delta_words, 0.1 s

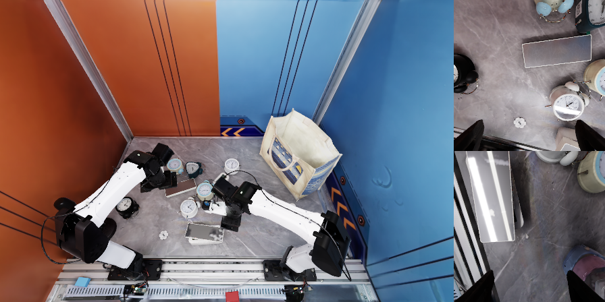R 6 754 288, -20 97 10, 16 -7 98, 80. L -280 716 405, -11 97 20, 97 6 23, 94. Camera 901, 0 76 65, 100 0 0

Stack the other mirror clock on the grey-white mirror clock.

R right 30 up 17 away 21 tipnear 1 ccw 3 open 14 L right 7 down 13 away 10 tipnear 1 cw 10 open 1
